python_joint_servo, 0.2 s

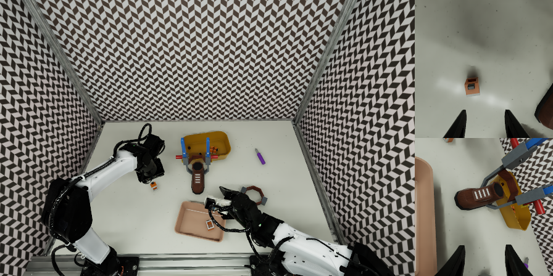R joints 48 52 15 10 14 -45, 227 -103 123, 74 49 -46, 64 -32 70, 43. L joints -25 97 73 -54 -7 -48, 325 175 104, 22 2 -98, 39 -92 7, 43. Camera -114 -56 892, 63 0 -77, -1 -100 -1
right.servo_j([0.845, 0.905, 0.269, 0.166, 0.246, -0.787])
right.gripper.move(0.043)
left.servo_j([-0.433, 1.689, 1.277, -0.951, -0.124, -0.838])
left.gripper.move(0.043)

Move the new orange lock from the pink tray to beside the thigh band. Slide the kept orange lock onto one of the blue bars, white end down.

right.servo_j([0.987, 1.004, 0.428, -0.113, 0.446, -0.471])
left.servo_j([-0.351, 1.814, 1.340, -1.049, -0.028, -0.847])
